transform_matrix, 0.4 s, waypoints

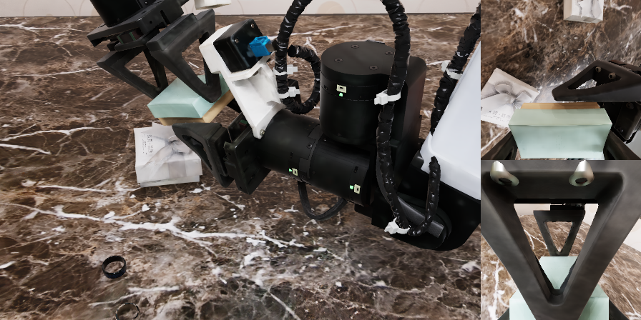R 267 47 111, 62 78 -10, 78 -59 20, 60. L 273 67 135, -13 -45 -88, -61 -67 43, 80. Camera -146 9 397, 76 0 -65, 0 -100 -1
right matrix: -0.099 0.782 0.615 0.267 0.206 -0.589 0.781 0.047 0.973 0.205 -0.103 0.111; gripper: 0.060
left matrix: 0.782 -0.609 -0.132 0.273 -0.594 -0.666 -0.451 0.067 0.187 0.431 -0.883 0.135; gripper: 0.080

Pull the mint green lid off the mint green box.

right matrix: -0.099 0.782 0.615 0.267 0.202 -0.590 0.782 0.047 0.974 0.202 -0.100 0.111; gripper: 0.055
left matrix: 0.782 -0.609 -0.132 0.273 -0.595 -0.665 -0.451 0.067 0.187 0.431 -0.883 0.135; gripper: 0.078
